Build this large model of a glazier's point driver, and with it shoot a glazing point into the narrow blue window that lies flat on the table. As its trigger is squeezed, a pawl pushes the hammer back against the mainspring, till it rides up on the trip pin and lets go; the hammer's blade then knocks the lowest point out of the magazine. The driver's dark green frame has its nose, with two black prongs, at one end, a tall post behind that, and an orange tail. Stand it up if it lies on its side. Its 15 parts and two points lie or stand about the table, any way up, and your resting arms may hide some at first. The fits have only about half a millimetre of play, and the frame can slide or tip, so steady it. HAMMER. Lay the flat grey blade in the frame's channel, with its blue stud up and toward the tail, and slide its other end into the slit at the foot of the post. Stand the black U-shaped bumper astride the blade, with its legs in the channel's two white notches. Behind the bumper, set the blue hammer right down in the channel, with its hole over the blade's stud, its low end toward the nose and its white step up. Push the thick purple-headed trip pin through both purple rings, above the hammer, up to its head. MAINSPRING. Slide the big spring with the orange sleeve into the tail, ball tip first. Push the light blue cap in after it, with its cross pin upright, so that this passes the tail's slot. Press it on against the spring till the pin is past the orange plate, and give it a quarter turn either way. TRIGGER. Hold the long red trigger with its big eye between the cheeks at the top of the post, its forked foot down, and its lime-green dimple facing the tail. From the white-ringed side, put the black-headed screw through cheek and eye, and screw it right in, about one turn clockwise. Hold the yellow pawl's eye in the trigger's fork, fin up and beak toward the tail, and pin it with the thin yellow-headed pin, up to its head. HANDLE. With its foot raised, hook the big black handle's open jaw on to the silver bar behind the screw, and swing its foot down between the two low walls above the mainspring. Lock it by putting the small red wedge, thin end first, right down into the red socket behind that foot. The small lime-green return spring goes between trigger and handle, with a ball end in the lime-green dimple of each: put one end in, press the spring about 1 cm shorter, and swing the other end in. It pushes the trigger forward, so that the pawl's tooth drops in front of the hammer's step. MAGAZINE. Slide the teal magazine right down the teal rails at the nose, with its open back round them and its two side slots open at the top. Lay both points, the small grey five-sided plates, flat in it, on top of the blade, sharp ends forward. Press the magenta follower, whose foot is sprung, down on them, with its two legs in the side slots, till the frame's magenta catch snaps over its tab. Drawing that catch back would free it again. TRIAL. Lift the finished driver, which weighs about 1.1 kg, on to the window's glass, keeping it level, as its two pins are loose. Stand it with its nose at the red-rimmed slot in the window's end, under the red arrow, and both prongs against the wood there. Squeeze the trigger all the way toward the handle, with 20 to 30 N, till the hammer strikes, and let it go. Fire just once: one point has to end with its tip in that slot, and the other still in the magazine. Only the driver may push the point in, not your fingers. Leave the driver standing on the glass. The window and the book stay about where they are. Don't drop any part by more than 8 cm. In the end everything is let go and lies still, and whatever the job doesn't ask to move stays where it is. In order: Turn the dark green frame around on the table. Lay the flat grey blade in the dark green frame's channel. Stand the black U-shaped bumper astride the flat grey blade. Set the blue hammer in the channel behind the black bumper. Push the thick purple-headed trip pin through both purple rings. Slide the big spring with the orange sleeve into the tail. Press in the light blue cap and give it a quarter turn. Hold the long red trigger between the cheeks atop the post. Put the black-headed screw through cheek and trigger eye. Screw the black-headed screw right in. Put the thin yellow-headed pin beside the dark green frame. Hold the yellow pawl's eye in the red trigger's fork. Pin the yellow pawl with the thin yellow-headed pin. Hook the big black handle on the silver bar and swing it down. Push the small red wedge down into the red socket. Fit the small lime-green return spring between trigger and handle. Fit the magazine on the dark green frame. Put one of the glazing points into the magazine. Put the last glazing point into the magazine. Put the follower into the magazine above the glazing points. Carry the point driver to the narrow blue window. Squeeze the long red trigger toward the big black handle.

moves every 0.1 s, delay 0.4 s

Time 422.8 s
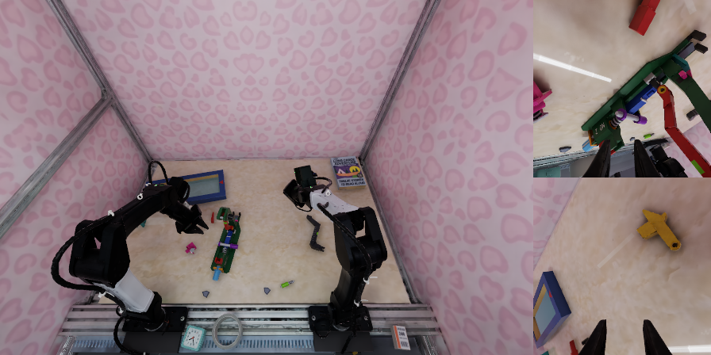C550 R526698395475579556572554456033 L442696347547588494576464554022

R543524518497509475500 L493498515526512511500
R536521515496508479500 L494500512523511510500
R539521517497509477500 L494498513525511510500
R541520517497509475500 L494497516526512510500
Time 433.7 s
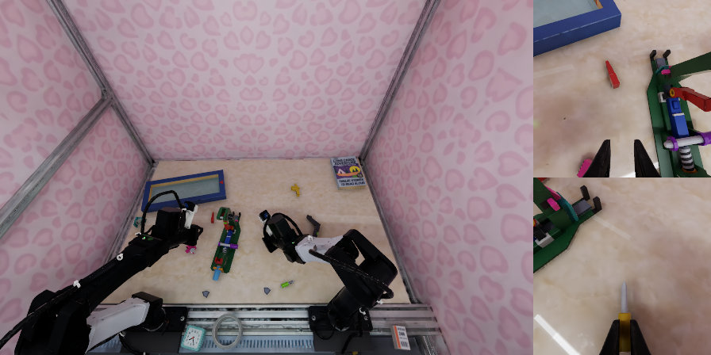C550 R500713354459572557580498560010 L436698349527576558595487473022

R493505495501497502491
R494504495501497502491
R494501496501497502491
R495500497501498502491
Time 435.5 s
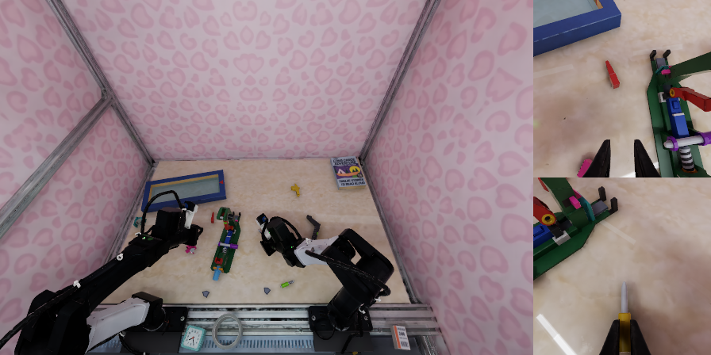C550 R497714352455569556577499564010 L436698349527576558595487473022

R499500505504502503491
R498500505503502503491
R499500504502502502491
R500501503
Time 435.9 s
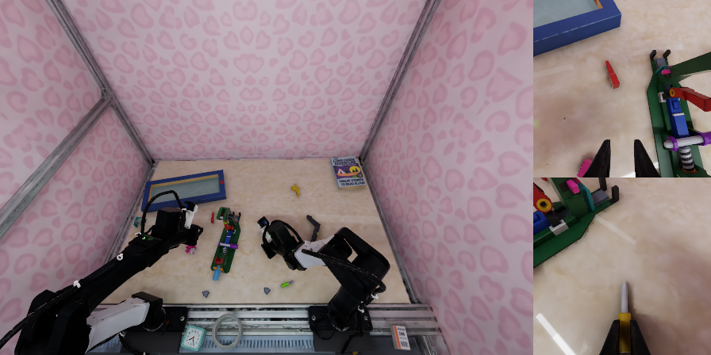C550 R498718350454569556577499564010 L436698349527576558595487473022

R502501502
R502501502
R502501502
R503501502
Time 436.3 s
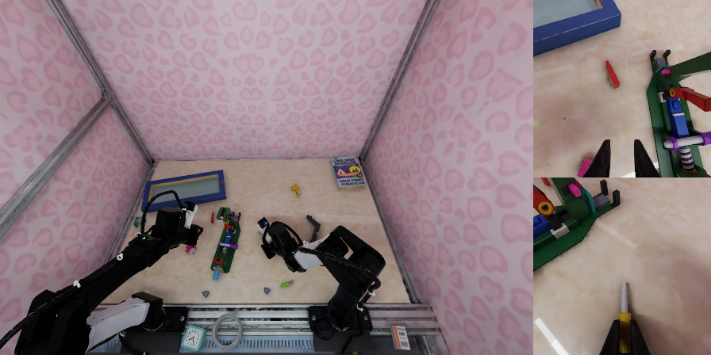C550 R497718351452566558577499564010 L436698349527576558595487473022

R502501501
R502501501
R502501501
R502501501
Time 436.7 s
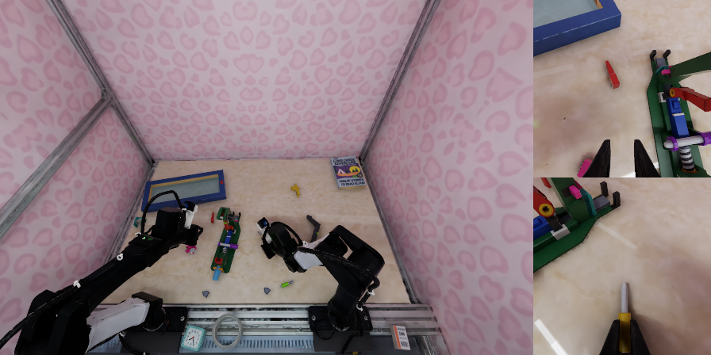C550 R497718351452566558577500564010 L436698349527576558595487473022

R502501501
R502501501
R501501500500501499514
R501500500500501499514
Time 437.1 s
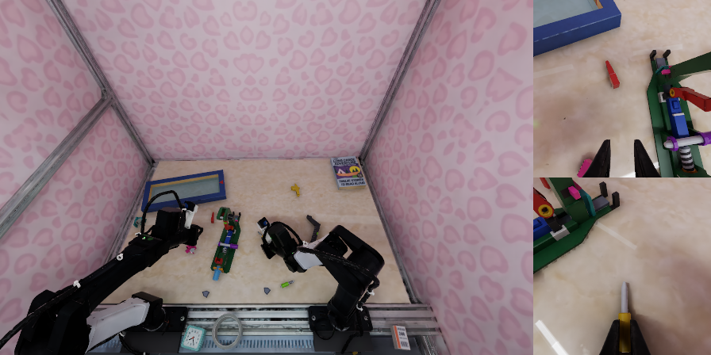C550 R497718351452566558577500563010 L436698349527576558595487473022

R501500500500500499512
hold
hold
hold
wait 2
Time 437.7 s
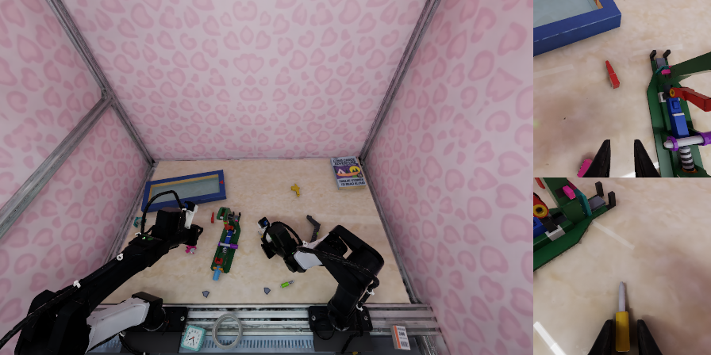C550 R498718352453566559578499562023 L436698349527576558595487473022

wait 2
R501497497
R504494494
R508487490
R512481486
R516471496499502500500
R519467506496504500500
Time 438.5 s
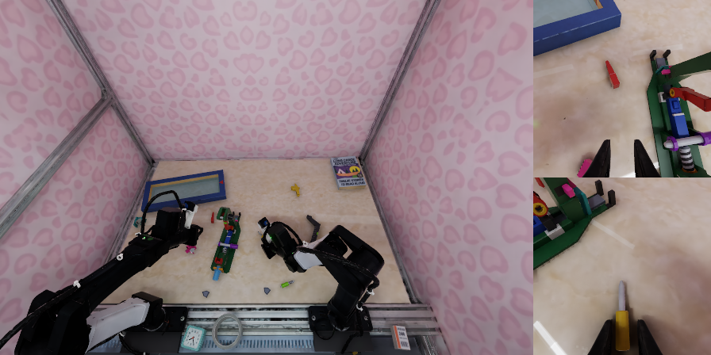C550 R498718351454566559578499562023 L436698349527576558595487473022

R523463522492507498500
R526459536489509497500
R525470538487509497506
R525485532485507496506
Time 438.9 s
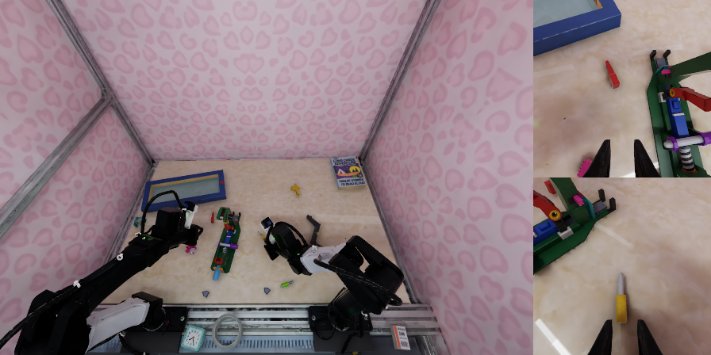C550 R502711349454566559579500561023 L436698349527576558595487473022

R524502525483506496500
R516510513485503496500
R515506517487504497500
R516501523488505498500
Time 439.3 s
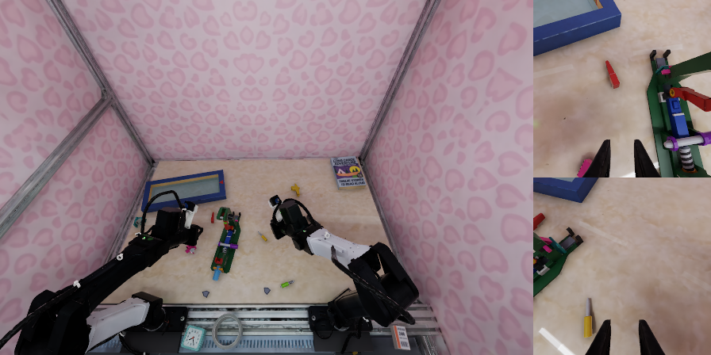C550 R510696364463570561587503550028 L436698349527576558595487473022

R520497535489507499500
R516498527491505499500
R516500524490505499506
R516501524488506499506
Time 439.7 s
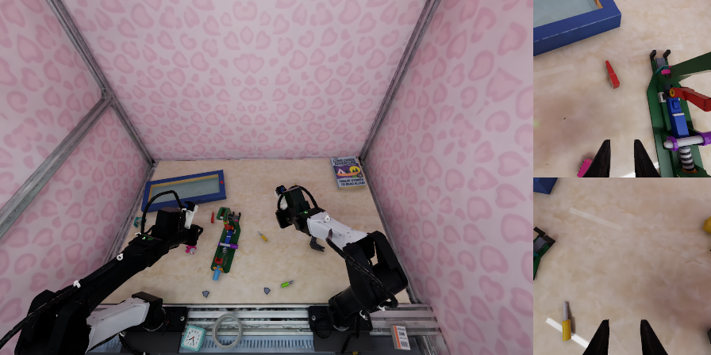C550 R516699371470580552590506543028 L436698349527576558595487473022

R520500532487507499500
R518500524490506499500
R518503521489507499500
R518506521487507499500
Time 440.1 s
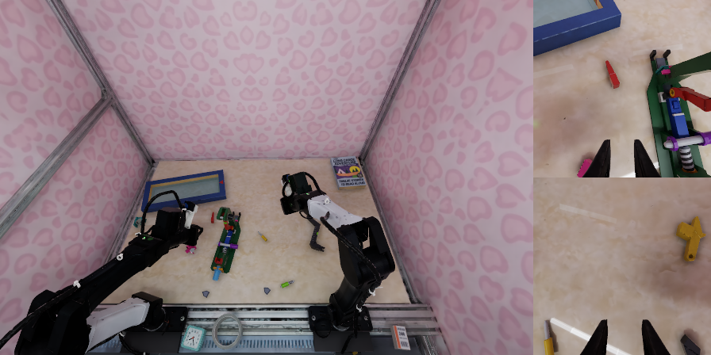C550 R522698382476585547594507535034 L436698349527576558595487473022

R521506531486509499500
R518506521489507499500
R516514513489507499500
R513520508489506499500
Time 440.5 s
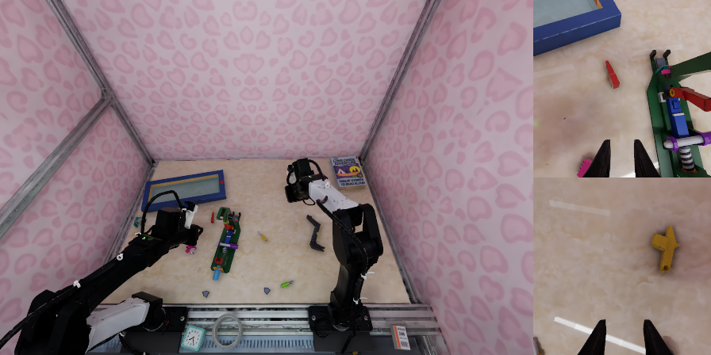C550 R528697392481589541596508527034 L436698349527576558595487473022

R513522514490506499500
R514521514492506499500
R515517511493506499500
R512512508494505499500
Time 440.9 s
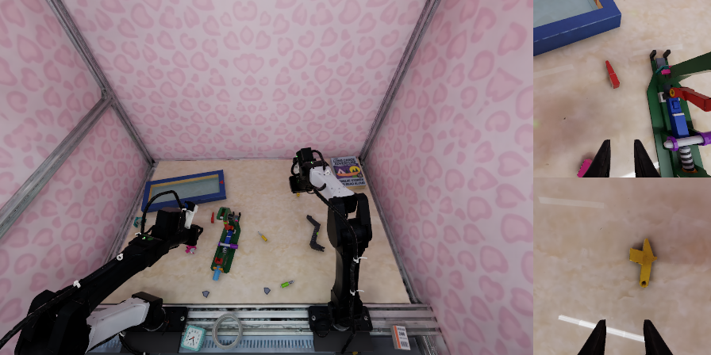C550 R533699400485593535598508520034 L436698349527576558595487473022

R509510507495505499500
R508511505496504499500
R508512504496504499500
R509512504496504499500
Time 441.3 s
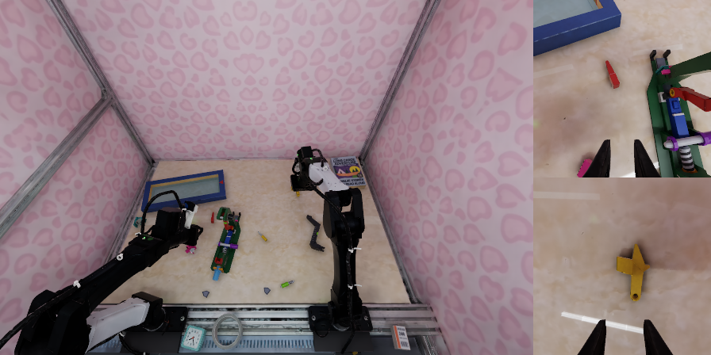C550 R536704405487595529599509515034 L436698349527576558595487473022

R509511506496504499500
R508509505497503499500
R507507503497503499500
R506506500497502500500
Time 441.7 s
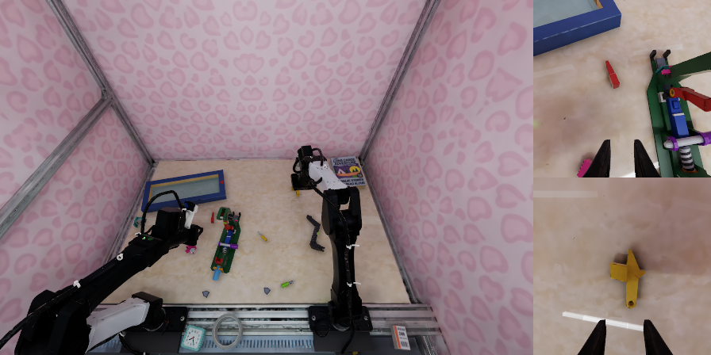C550 R537707407488595527599509513034 L436698349527576558595487473022

R505505500498502500500
R505505500
R505505500
R504505500
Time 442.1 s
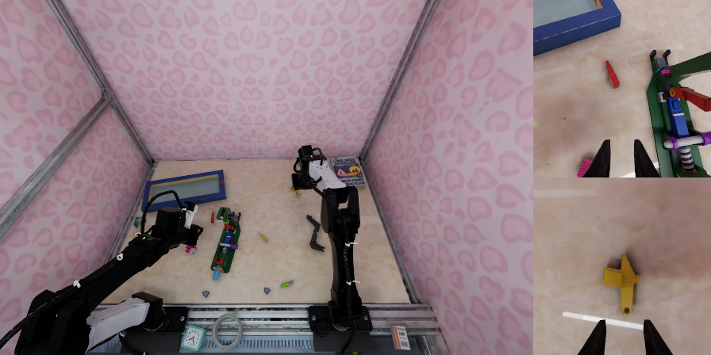C550 R538708408489596526599508511034 L436698349527576558595487473022

R502504500
hold
hold
R500498501
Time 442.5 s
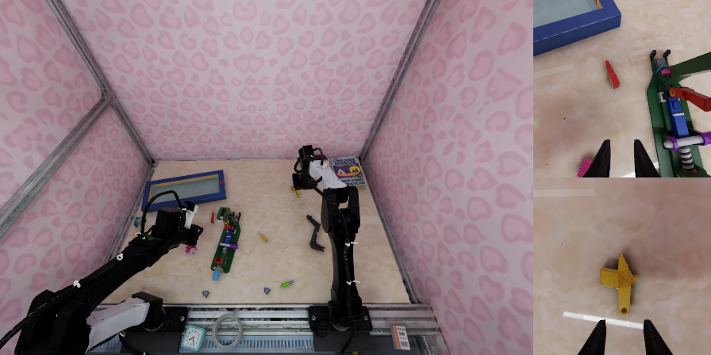C550 R539709408489596526599508510034 L436698349527576558595487473022

hold
hold
hold
hold
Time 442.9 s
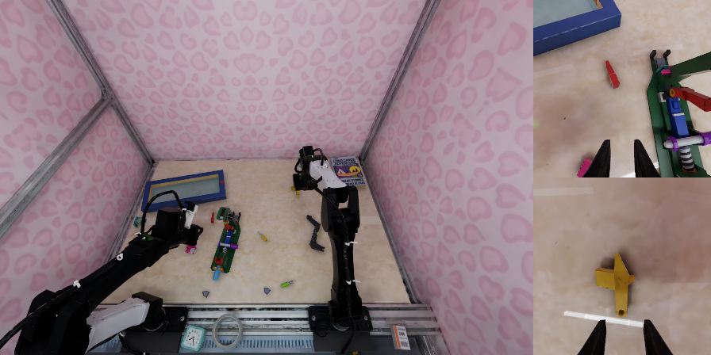C550 R539709408489596525599508509034 L436698349527576558595487473022

R497501500500499499500
R494503499500499498500
R493508499500498496500
R494513500500498495500
R493517501500498496500
R494519502500499497500
R495517502
R497516502
R497515502
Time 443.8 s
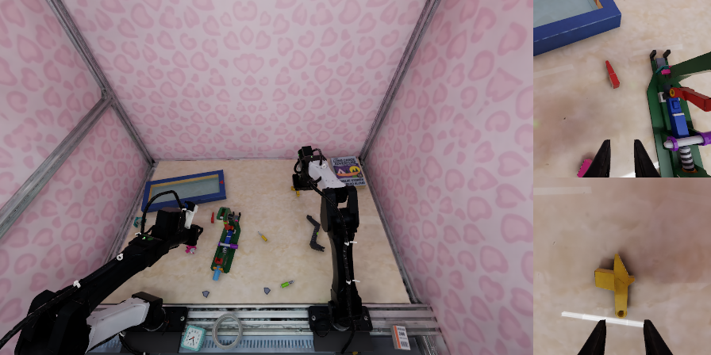C550 R538711408492597525599506510034 L436698349527576558595487473022

R496516501
R496515500
R496514499
R496513499
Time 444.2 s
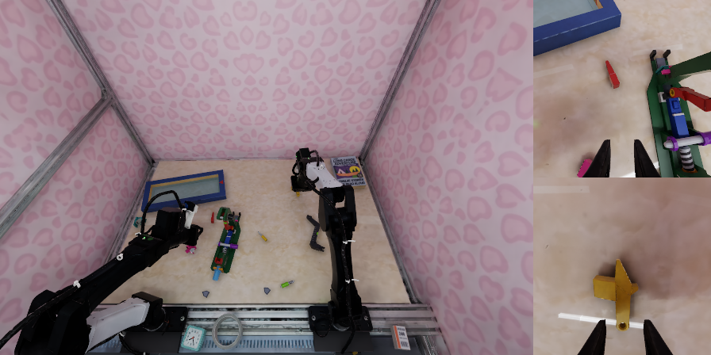C550 R538714409493596525599505510034 L436698349527576558595487473022

R496511499
R496511497
R497510496
R497510496
